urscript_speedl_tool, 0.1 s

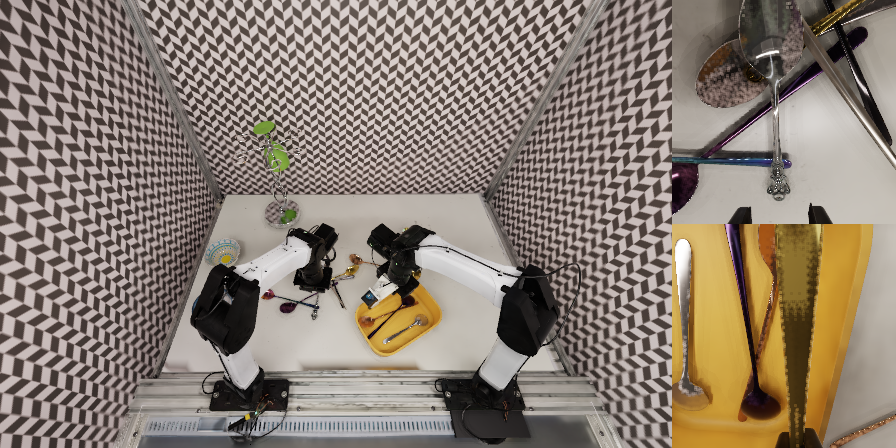R 157 755 365, -2 100 1, -61 -2 79, 5. L -66 790 386, 4 100 0, 99 -4 -16, 26. Camera 871, -1 78 63, 100 1 0

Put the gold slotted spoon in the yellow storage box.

speedl(in_tool([0.040, -0.038, 0.021, 0.01, 0.00, -0.07]), a=5) # right
rq_move(255) # right
speedl(in_tool([0.000, 0.000, 0.000, 0.00, 0.00, 0.00]), a=5) # left
rq_move(184) # left
